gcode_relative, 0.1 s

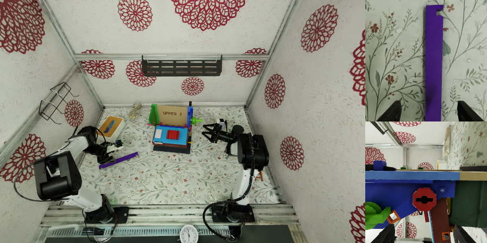R 408 -196 153, 40 92 0, 0 0 -100, 62. L 289 341 68, 19 -30 -93, -92 -39 -6, 61. Camera -130 -64 879, 64 0 -77, -1 -100 0

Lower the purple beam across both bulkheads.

T1 G91 G1 X0.0 Y0.0 Z0.0 A0.0 B0.0 C0.0 S62.4
T2 G91 G1 X0.0 Y0.0 Z0.0 A0.0 B0.0 C0.0 S61.2
